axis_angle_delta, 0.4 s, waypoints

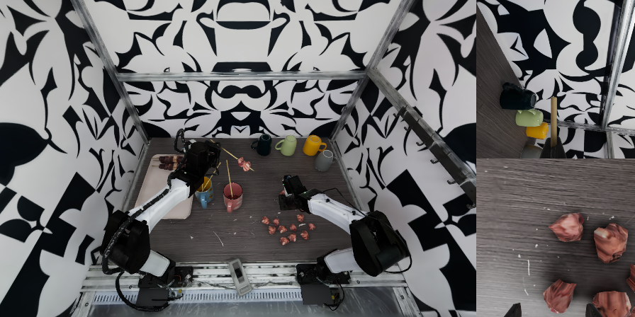R 291 -202 47, 41 5 -91, 13 -99 0, 52. L 445 107 280, 91 -33 -25, 20 -18 96, 3. Camera -128 41 909, 62 -2 -78, -2 -100 1

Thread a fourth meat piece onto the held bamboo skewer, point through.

right position: -0.2 -0.2 -1.0; rotation: -0.26 0.96 -0.07 0.4; gripper: 4.7
left position: 0.0 0.0 0.0; gripper: 0.0
